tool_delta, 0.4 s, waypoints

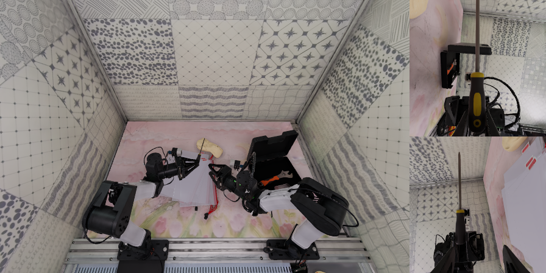R 34 727 405, -74 15 65, 6 99 -16, 54. L -37 702 424, 94 6 33, 2 -99 12, 18. Camera 881, 0 77 64, 100 0 0

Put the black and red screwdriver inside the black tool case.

R498479501509500499501 L498502501499498501482
